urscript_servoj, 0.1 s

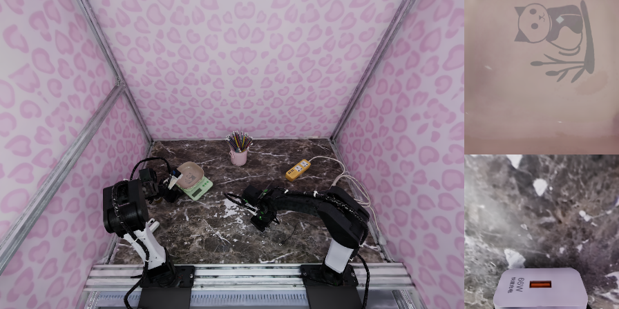R joints 50 104 62 -49 1 3, 196 -73 27, -1 -1 -100, 72 -69 0, 49. L joints 19 106 50 -10 34 54, 378 336 21, 50 -42 -75, -66 -75 -2, 66. Camera -119 50 885, 64 1 -77, -1 -100 -1
servoj([0.8646, 1.8083, 1.0791, -0.8473, 0.0183, 0.0588]) # right
rq_move(118) # right
servoj([0.3326, 1.8477, 0.8742, -0.1753, 0.5918, 0.9462]) # left
rq_move(70) # left

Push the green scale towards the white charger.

servoj([0.9431, 1.9033, 1.2301, -0.9035, 0.0168, 0.4612]) # right
rq_move(149) # right
servoj([0.3074, 1.9920, 1.0952, -0.4146, 0.6921, 1.1835]) # left
rq_move(72) # left
